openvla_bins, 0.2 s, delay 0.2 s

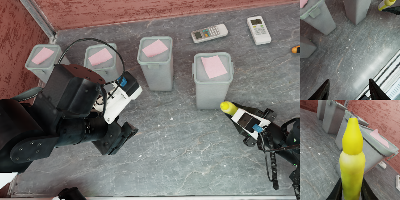R 222 29 604, -62 -52 59, 52 -83 -18, 29. L -59 50 501, 49 3 87, 68 62 -40, 60. Camera 697, -16 -46 -87

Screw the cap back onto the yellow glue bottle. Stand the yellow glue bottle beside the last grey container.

150 103 138 110 106 125 39 128 128 127 129 128 128 164
